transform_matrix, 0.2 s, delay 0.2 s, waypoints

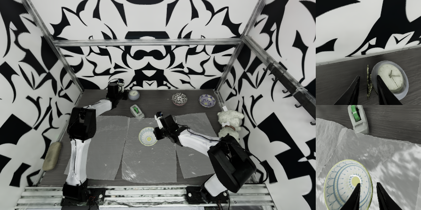R 323 -59 67, 45 46 -77, 42 -87 -27, 29. L 662 179 73, 85 -22 -48, -24 -97 3, 29. Camera -55 -56 800, 62 -1 -78, -1 -100 0
right matrix: 0.787 0.424 0.448 0.323 0.206 -0.866 0.456 -0.059 0.582 -0.267 -0.769 0.067; gripper: 0.029
left matrix: 0.473 -0.237 0.848 0.662 -0.086 -0.971 -0.223 0.179 0.877 0.033 -0.480 0.073; gripper: 0.029

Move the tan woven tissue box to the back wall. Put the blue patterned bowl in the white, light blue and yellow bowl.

right matrix: 0.794 0.415 0.445 0.324 0.207 -0.872 0.444 -0.079 0.572 -0.261 -0.778 0.098; gripper: 0.030
left matrix: 0.493 -0.234 0.838 0.609 -0.084 -0.971 -0.222 0.201 0.866 0.039 -0.499 0.098; gripper: 0.030
